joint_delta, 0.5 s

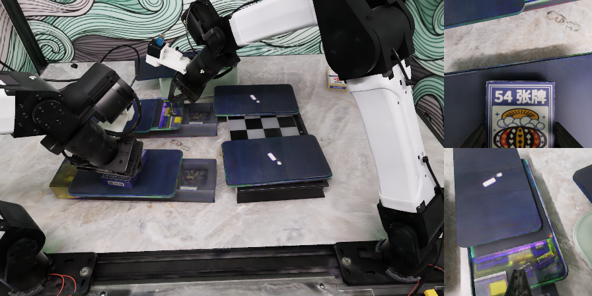R joints 39 125 95 -24 -24 -27, 381 94 93, 17 66 -73, 96 -26 -1, 0. L joints -43 60 32 -39 -14 -28, 190 179 71, 44 -9 -90, -22 -98 -1, 61. Camera -218 -13 508, 71 -1 -70, -3 -100 -2

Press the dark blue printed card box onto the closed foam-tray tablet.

L501492528461502506530
